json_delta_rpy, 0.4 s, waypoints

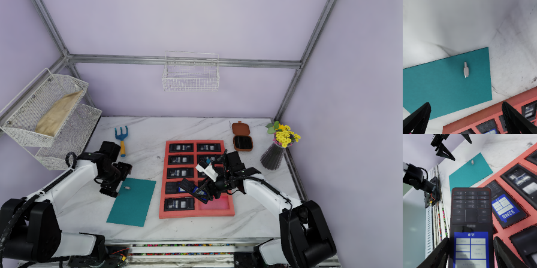R 228 -58 136, -5 83 -55, 82 -28 -50, 54. L 263 275 89, 16 -8 -98, 95 -26 18, 91. Camera -98 -54 862, 65 0 -76, 3 -100 3

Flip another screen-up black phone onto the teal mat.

{"right": {"position": {"x": 12.3, "y": 44.6, "z": 36.1}, "rotation": {"roll": 12.3, "pitch": 17.5, "yaw": -4.9}, "grip": 0.42}, "left": {"position": {"x": -5.2, "y": -41.3, "z": 50.2}, "rotation": {"roll": -10.2, "pitch": -20.4, "yaw": -6.0}, "grip": 0.97}}
